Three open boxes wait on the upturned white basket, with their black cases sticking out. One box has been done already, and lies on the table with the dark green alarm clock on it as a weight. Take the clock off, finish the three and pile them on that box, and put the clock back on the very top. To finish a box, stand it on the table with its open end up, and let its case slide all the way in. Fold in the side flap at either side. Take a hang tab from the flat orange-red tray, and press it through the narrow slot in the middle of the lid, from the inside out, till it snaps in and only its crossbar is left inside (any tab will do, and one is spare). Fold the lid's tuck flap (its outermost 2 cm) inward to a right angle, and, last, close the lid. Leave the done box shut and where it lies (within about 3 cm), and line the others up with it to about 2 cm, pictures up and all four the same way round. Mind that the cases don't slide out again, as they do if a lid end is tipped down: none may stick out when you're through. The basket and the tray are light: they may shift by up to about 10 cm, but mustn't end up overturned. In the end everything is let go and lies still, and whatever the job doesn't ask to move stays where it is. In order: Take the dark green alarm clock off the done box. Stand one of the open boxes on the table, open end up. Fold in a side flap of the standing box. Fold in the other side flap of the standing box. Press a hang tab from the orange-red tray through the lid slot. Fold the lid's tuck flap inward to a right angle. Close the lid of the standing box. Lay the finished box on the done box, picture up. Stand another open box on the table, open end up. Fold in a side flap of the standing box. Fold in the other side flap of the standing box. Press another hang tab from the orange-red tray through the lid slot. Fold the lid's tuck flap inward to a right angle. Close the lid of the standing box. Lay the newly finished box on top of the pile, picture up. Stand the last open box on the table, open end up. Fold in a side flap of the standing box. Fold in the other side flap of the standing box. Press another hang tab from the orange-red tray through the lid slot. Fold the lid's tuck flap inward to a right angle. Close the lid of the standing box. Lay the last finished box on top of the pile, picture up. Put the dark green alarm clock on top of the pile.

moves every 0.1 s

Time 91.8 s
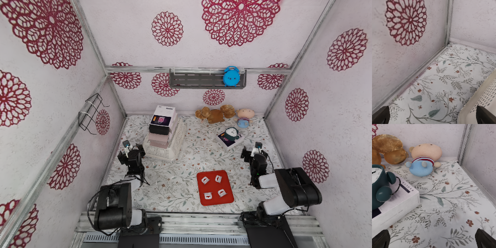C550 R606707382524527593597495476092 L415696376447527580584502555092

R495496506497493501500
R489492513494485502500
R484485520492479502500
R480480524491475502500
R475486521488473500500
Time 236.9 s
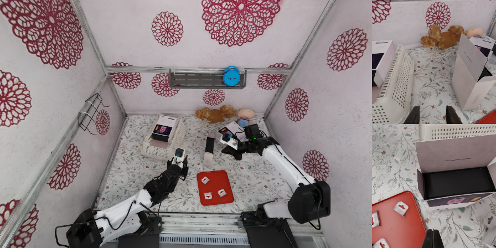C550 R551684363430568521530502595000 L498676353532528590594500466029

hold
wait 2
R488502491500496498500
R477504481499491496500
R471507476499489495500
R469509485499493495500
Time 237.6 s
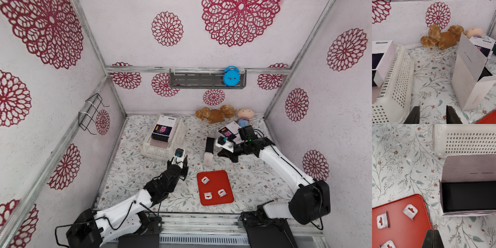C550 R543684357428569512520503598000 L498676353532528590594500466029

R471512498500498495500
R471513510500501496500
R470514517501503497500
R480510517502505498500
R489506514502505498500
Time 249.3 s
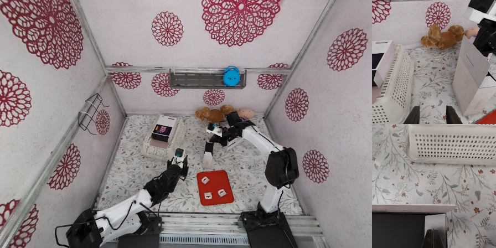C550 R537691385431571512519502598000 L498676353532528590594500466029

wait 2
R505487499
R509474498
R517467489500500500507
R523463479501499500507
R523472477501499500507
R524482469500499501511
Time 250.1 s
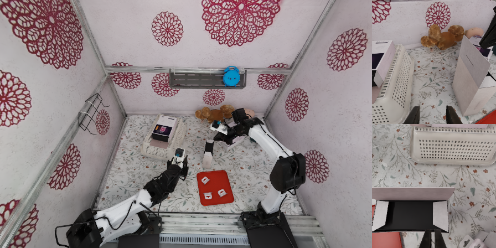C550 R542680381432571515521500598006 L498676353532528590594500466029

R524496463498498501510
R527503457496498500506
R518499470498498501500
R512498468499502502509
R509500464499506503509
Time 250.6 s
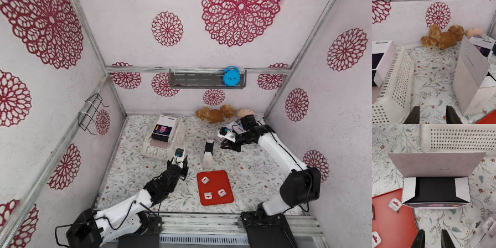C550 R551681368433573515522501597019 L498676353532528590594500466029

R508502468499506503505
R502500474500513502509
R496503480501518501508
R492510479500524501511
R490509483500527501507
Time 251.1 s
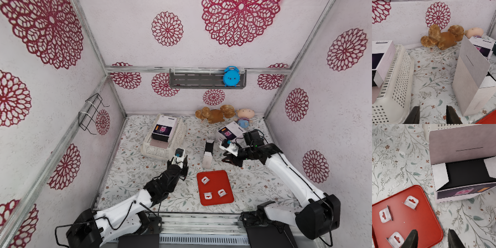C550 R550684352436573524537502593034 L498676353532528590594500466029

R489508490501530501511
R489509494501532501507
R489514495501533501509
R489517496502533501506
R489524501503529502506
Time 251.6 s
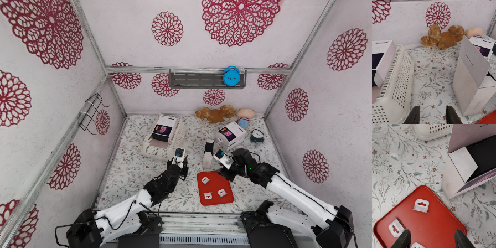C550 R543692341446575539561502580047 L498676353532528590594500466029

R488528505503524503500
R489527508504520503500
R485527509505515504500
R482527508505511504500
R481529507505508504500
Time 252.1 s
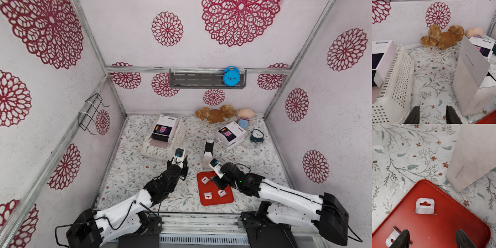C550 R539708338455576546572501570049 L498676353532528590594500466029

R485516509505506505500
R485513509506505505505
R485510510506505506505
R486514507505503504500
R489514506504503503500
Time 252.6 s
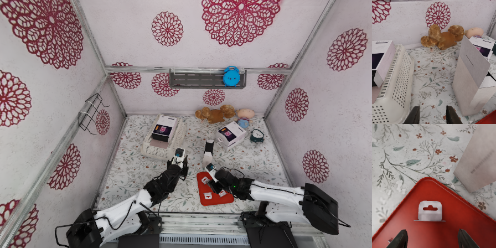C550 R535718337455576548573500568054 L498676353532528590594500466029

R490508507505503504500
R492505507505503504512
R494504507504503503512
R496504507504502502507
R496505507503502502500
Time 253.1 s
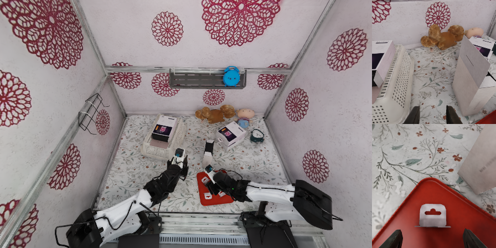C550 R534721338454574549574501567065 L498676353532528590594500466029

R497507506503502502500
R498507506503502501500
R498504506503502501500
R497500506503501501500
R497498505503501501500
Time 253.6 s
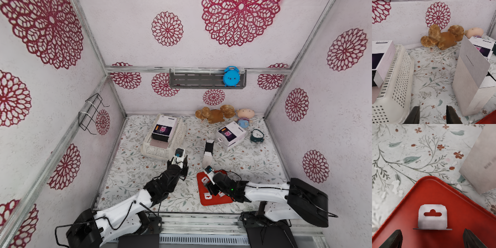C550 R533724338454574550574501567065 L498676353532528590594500466029

R499499505503501501500
R499500505503501500500
R499500504
R499500504
R500499503
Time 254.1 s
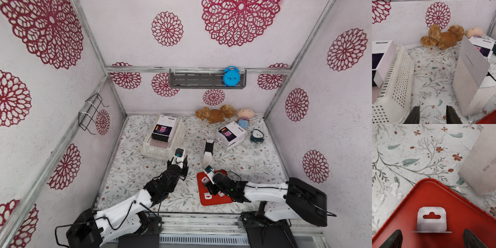C550 R533724339454572551575500566065 L498676353532528590594500466029

R500499502
hold
hold
hold
hold
R500506499499500500496
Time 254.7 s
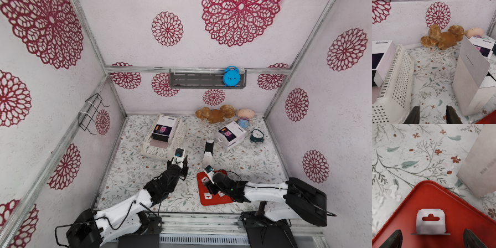C550 R533724339454572552575500566065 L498676353532528590594500466029

R499510499
R499512499
R498509499
R496505500
R496504500
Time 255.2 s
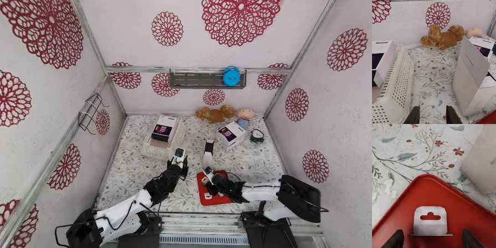C550 R533728339455573552575499566062 L498676353532528590594500466029

R497506500
R498507500
R498504500
hold
R498498500
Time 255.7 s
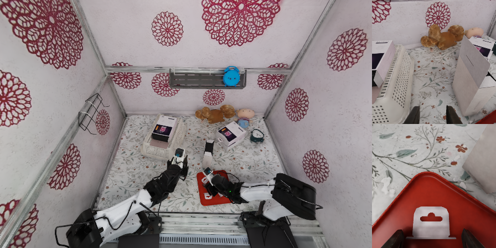C550 R533730339455573552575499566062 L498676353532528590594500466029

hold
hold
hold
hold
R500501499
R501503498
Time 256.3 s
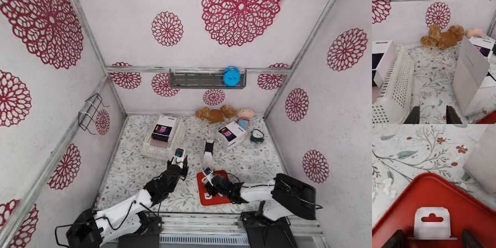C550 R532730339454572552575500566062 L498676353532528590594500466029

R500503498
R501503499
R500501501500500500494
R500501501500500500494
R500501501500500500488
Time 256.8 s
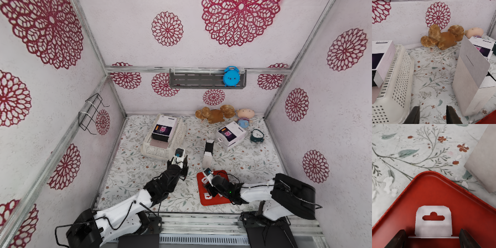C550 R532730338454572552575500566055 L498676353532528590594500466029

R501501501500500500488
R501501500500500499490
R501501500500500499493
R501501500500500499494
R501501500500500499494
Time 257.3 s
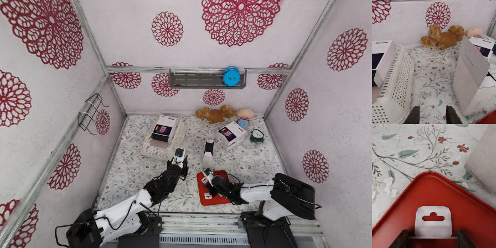C550 R532730338454572552575500566050 L498676353532528590594500466029

R501486500500500499504
R502471500
R501470500
R502462501
R508464498
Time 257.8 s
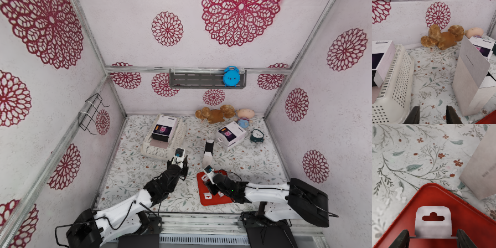C550 R532721338452570553575501566050 L498676353532528590594500466029

R512464496498500497500
R512458497 L511504498503498499510
R513458497498499497500 L522508496505497499510
R515458495498499496500 L531510494508495498506
R513470494498498496500 L520507496507494497500
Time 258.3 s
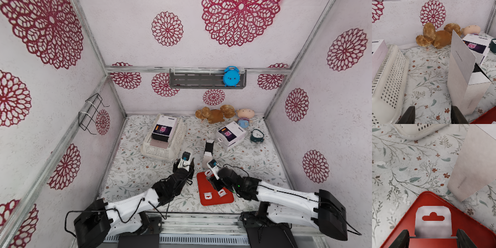C550 R535704339453569555576501565050 L507681351532527591594504465039

R513470493497497496500 L515500498508492494509
R514469494497497496500 L514496499509491493509
R514458494498497498500 L520500498510491493505
R510462494499497500500 L518500497508493494500
R512466502499492500500 L520497499509492493507
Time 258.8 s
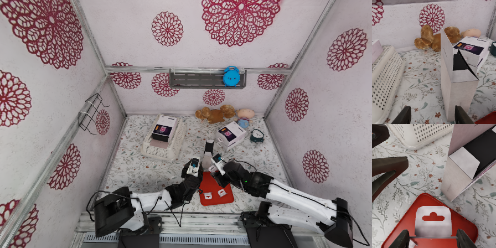C550 R539690339453570554576500565050 L515686349527519594596505472049

R515471511498487499500 L525494499511491492507
R512476511499487499500 L524494499510493493500
R505479513500480501500 L520492509509494494500
R500488514500474501500 L513487521508494494500
R503491525501471502500 L511485528506496494494
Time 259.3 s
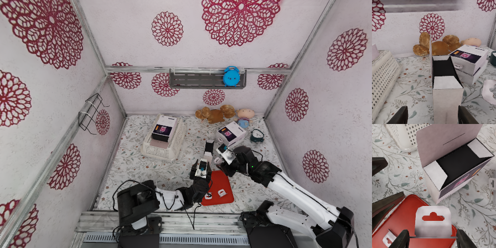C550 R547686350451572548570500571050 L524687351522510597597503478053

R501489529502467504500 L507490531504497496494
R494486516503470506500 L503492521502499498500
R492483515504468507500 L506495520502501499495
R493483517505467508500 L509497520501503500495
R494483516504472508500 L509499519
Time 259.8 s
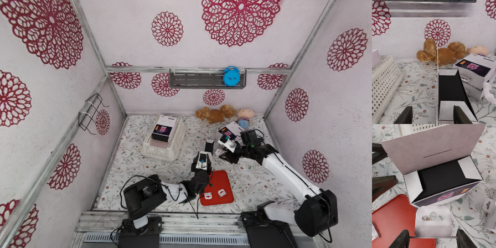C550 R551686364438571533549502587050 L524685361518507598598500482044

R494487518503474508500 L507499512
R491487511502474507500 L507499504500503501500
R490486513502475508500 L506499501
R493488506502481507500 L506499501
R488490497501486506500 L505500501
